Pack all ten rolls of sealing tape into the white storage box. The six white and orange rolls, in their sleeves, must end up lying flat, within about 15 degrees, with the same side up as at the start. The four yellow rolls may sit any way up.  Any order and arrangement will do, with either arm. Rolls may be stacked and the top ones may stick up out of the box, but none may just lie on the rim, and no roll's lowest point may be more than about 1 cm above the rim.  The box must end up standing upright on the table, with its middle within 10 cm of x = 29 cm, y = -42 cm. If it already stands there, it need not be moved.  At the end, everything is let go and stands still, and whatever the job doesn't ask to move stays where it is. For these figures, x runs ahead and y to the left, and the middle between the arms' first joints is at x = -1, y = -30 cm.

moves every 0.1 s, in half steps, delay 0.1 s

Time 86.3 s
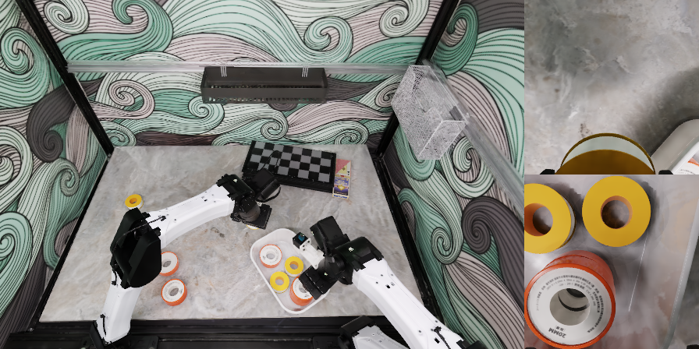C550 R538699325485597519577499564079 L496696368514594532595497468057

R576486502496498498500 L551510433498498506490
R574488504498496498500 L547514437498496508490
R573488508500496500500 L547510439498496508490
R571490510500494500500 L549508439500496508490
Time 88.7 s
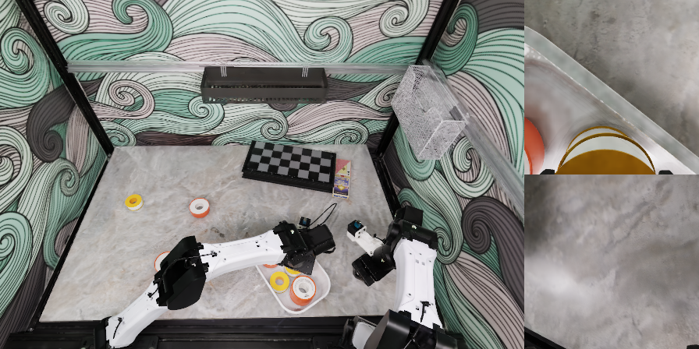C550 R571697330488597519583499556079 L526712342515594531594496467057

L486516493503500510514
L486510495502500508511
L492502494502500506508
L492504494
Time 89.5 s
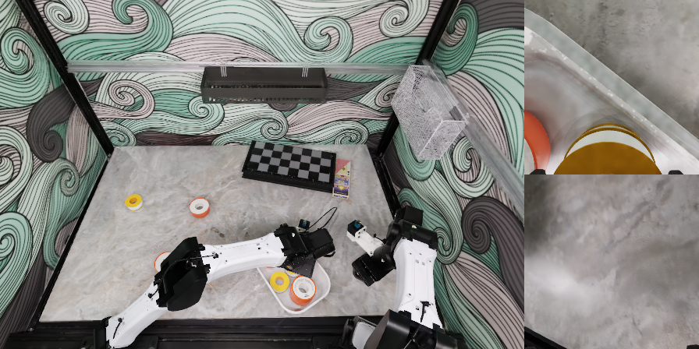C550 R571697330488597519583499556079 L525714341512594532594500467067

hold
hold
hold
L502486500
L502470500
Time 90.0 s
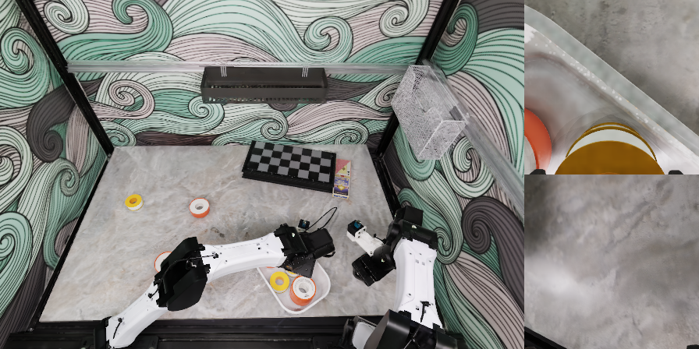C550 R571697330488597519583499556079 L524714341511594532594500467067

L494440502
L490418507500498496500
L488426505
R480500499500498500513 L469426512
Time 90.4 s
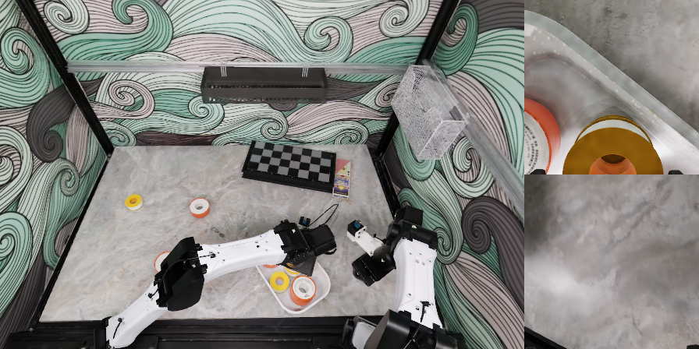C550 R571697330488597519583499556079 L524709341510594532594501467067

R460500498502494500513 L449424521498496496500
R434500495502492502507 L430424532500496494517
R421504488502492502500 L420426538500496492517
R415510484498494502500 L420440536500498492510
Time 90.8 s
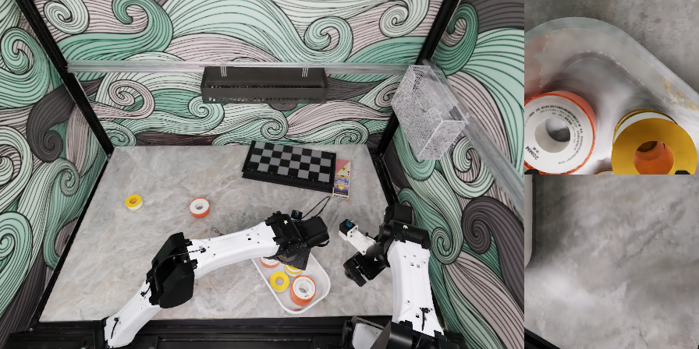C550 R565695331487597521579498561091 L515704344506595531595504470079

R415512482496498502500 L430454536499500490500
R419512484496500502500 L436464533499502488500
R423512486498502500500 L436468533499502488500
R427512490500504500500 L438466535501502486500
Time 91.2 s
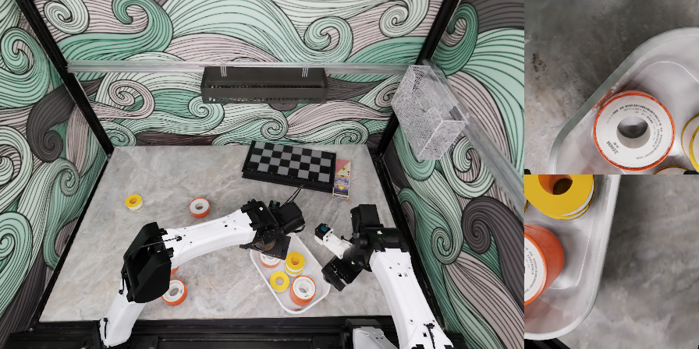C550 R549695329482597518572500569091 L500702349502596529596505474084

R426510494500504500500 L440464537503504486500
R428510496502506500500 L440464537503504486500
R426510500502504500500 L440464537503504486500
R424508504504504500500 L438466537503504486500
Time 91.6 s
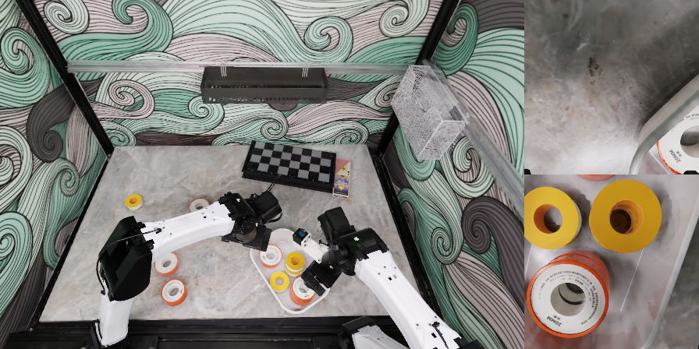C550 R535696326480597516567502574091 L487701354502596528597505477084

R422506508504504500500 L436468537503504488500
R419500512508504502500 L436470535503504488500
R417494516510502503500 L438472535503504488500
R415494517510502503500 L436474535503504488500
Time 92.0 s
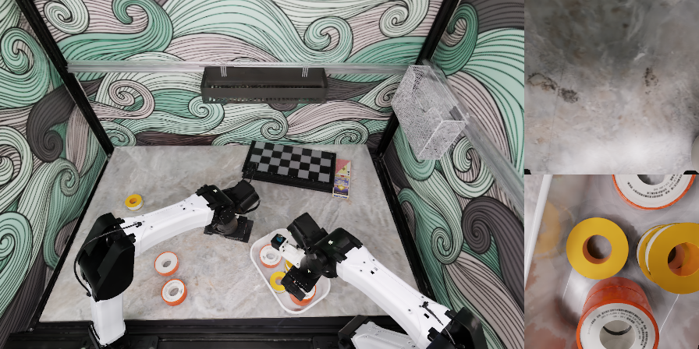C550 R522697324480597513562503578091 L474701360502596527598504479084

R413494515510500503500 L436476535503504490500
R411496515510500503500 L436476535503506490500
R411496513510500505500 L436478535503506490500
R411494513510498505500 L436482535505506490500
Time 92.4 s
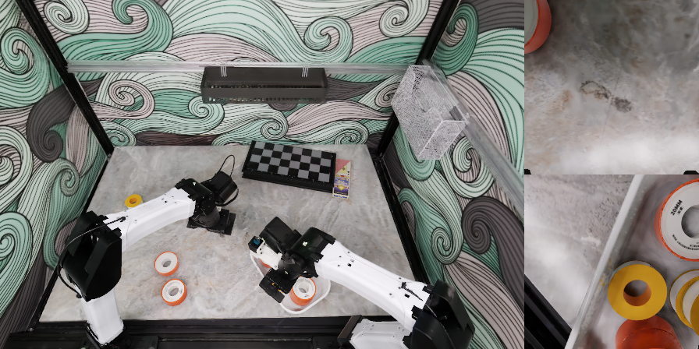C550 R508697323478597512558503582091 L461701365501597525598504482084

R411494513510498505500 L436482535505506490500
R409496513510496505500 L436484535505506490500
R408500511510496505500 L438482539507506490500
R408504511510496505500 L436482539507506490500
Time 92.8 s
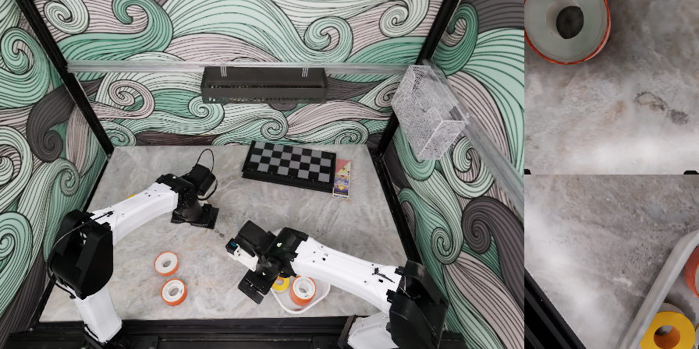C550 R492697322476597511552503585091 L446703371500597523599503485084

R408504509510494505500 L436482537507506490500
R406508509510494505500 L436482539507506490500
R406510509510494507500 L436484537508506492500
R408516509508494506500 L436486539508508492500
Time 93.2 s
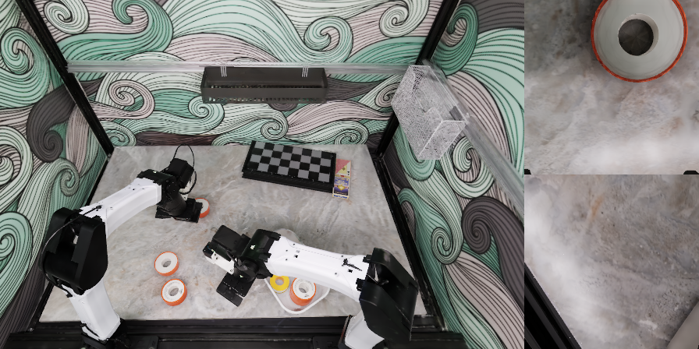C550 R478699321475596511546503589091 L433704376500597523599502488084

R408518507508494506500 L436490539508508492500
R406518507508492506500 L436492541506506494500
R406518505508492508500 L436496543506506494500
R408518505508492508500 L436498547506506494500
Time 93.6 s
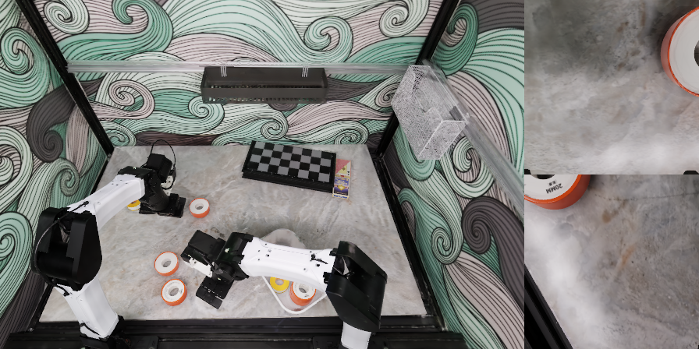C550 R466702321473596510542503591091 L421704380500597522599503490084

R408520505508490506500 L435496550506506494500
R408522503508490506500 L435492554508506494500
R406524501508488506500 L435492552508506494500
R414524499508488506500 L435494550508506494500
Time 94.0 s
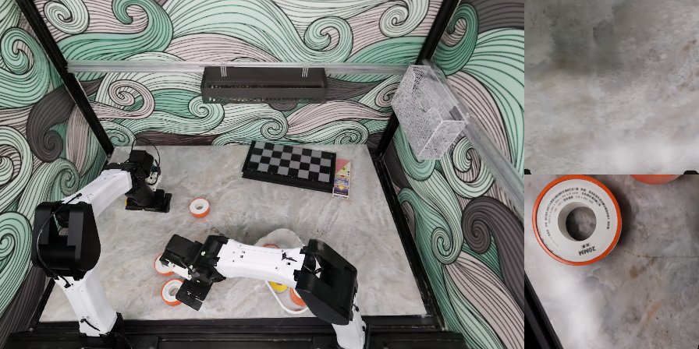C550 R451705321470595509536503593091 L407707386499598521600502493084

R416522498508488504500 L432494546506506494500
R432518500506490504500 L434494546504506494500
R448516501506492502500 L440494541504506494500
R470516500506494500500 L458492532504508494500
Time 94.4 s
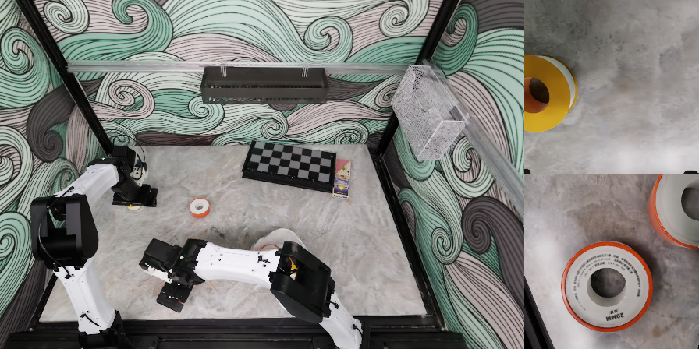C550 R440707320467594509532502595091 L396708391499598521600502494084

R484514501504496498500 L467492524504508494500
R492514500 L475492523506508494500
R496512500 L477490523506506494500
R496514500 L479490523506504494500
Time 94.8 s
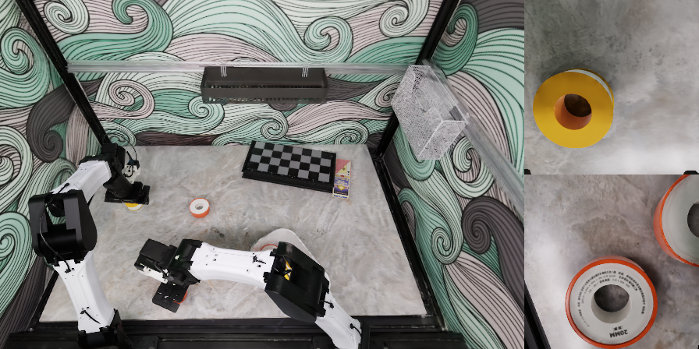C550 R438708321467594509530502595091 L388709394499598520600502494084

R496514500 L483490521506504494500
R496512500 L487490521506504494500
R496510500 L489490519506504494500
R494506500 L489490519506504494500
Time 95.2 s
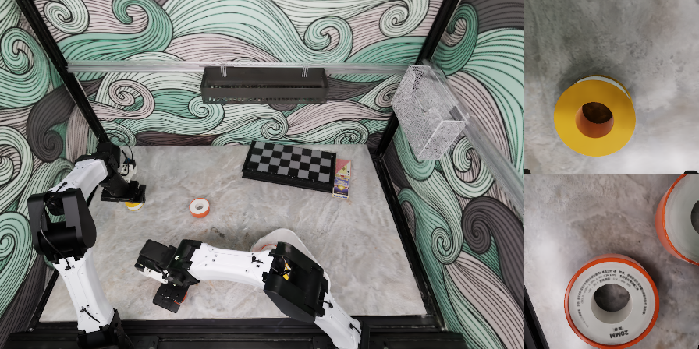C550 R438709320468594508530502595091 L385710395499598520600502495084

R494502500 L487488519506504494500
R496500504 L489488519506504494500
R496498504 L495488516506504494500
R498498504 L499488514506506494500
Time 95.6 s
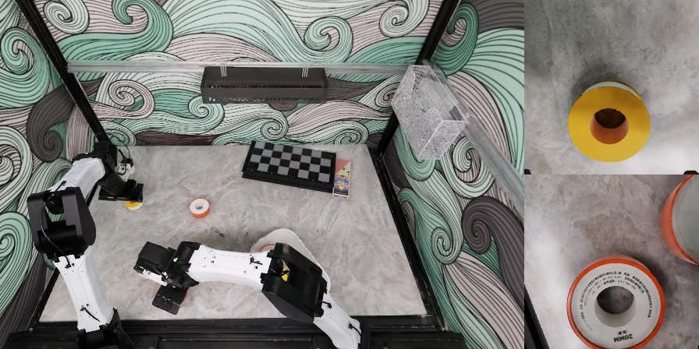C550 R437710320468594509529501596091 L383710396499598519600502495084

L503488512506506494500
L503488514508504494500
L503488514508504494500
L503488514508504494500
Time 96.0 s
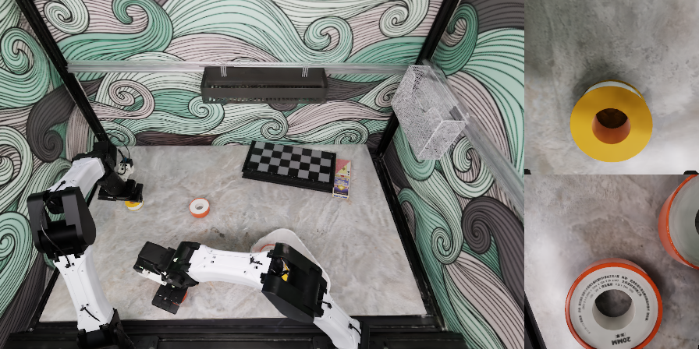C550 R437709320468594509529501596091 L383710396500598519600501494084

L503488514508504496500
L501490512506502498500
L500494508
L500496506
